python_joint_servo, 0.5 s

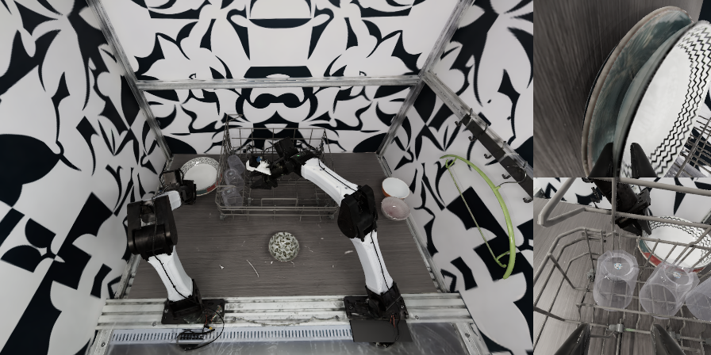R joints 34 134 124 -42 -46 -49, 419 108 188, -2 84 -54, 99 9 11, 46. L joints 16 109 63 1 13 -78, 475 384 59, 69 -7 -72, 72 -4 69, 12. Camera -129 63 888, 63 -1 -78, -2 -100 0
right.servo_j([0.586, 2.331, 2.168, -0.728, -0.808, -0.858])
right.gripper.move(0.046)
left.servo_j([0.277, 1.909, 1.094, 0.016, 0.235, -1.355])
left.gripper.move(0.012)

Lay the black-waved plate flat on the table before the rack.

right.servo_j([0.486, 2.142, 2.093, -0.914, -0.931, -1.047])
right.gripper.move(0.036)
left.servo_j([0.270, 1.910, 1.084, 0.027, 0.237, -1.358])
left.gripper.move(0.000)
